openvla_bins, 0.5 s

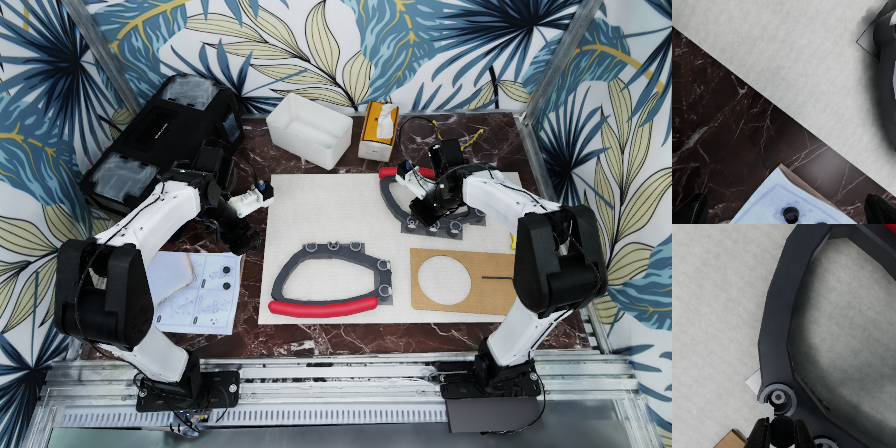R 195 -26 947, -24 23 94, 75 -58 33, 16. L -208 19 900, 22 34 91, 62 68 -40, 92. Camera 887, -1 -49 -87

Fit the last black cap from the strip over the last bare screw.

127 128 129 128 128 128 24 128 128 128 128 128 128 254
